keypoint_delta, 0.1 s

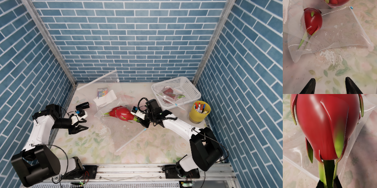R -22 762 407, -66 71 24, 33 -1 94, 12. L -345 725 354, 63 72 29, 43 -2 -90, 50. Camera 889, 0 77 64, 100 0 0

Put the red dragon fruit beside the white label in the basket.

R542441500500495522500495509 L500500500498500504502500496
